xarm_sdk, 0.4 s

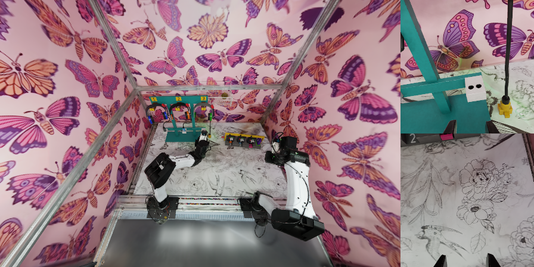R 219 -374 217, 41 -11 -91, -26 -97 0, 33. L 425 44 181, 98 -4 -18, -6 -99 -14, 24. Camera -107 35 872, 63 3 -78, 2 -100 -2
right.set_servo_cartesian([218.8, -374.4, 216.5, -179.8, -24.9, -15.0])
right.set_gripper_position(309)
left.set_servo_cartesian([424.8, 43.6, 181.3, -142.0, -76.7, -41.0])
left.set_gripper_position(228)

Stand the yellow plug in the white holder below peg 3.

right.set_gripper_position(314)
left.set_servo_cartesian([426.3, 23.3, 128.5, -162.7, -77.0, -19.0])
left.set_gripper_position(242)
